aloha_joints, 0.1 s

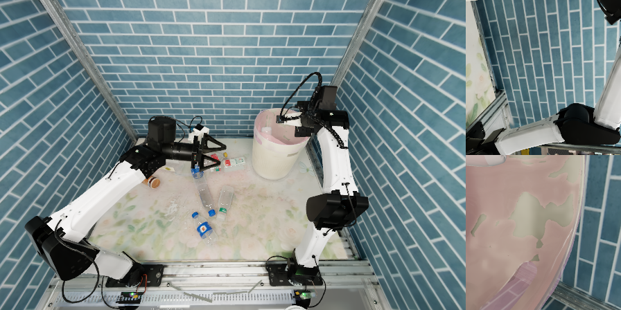R joints -7 110 130 -57 -5 -94, 514 -346 349, 79 1 -61, 61 0 79, 94. L joints -30 90 90 -23 55 -64, 297 -23 371, 6 -97 -22, -11 -23 97, 94. Camera -55 -60 797, 64 -1 -77, -1 -100 1
[-0.522, 1.566, 1.565, -0.399, 0.955, -1.115, 0.99, -0.116, 1.917, 2.266, -0.994, -0.093, -1.642, 0.99]

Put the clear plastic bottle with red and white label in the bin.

[-0.482, 1.547, 1.565, -0.513, 0.870, -1.128, 1.00, -0.044, 1.862, 2.299, -1.088, -0.055, -1.610, 1.00]
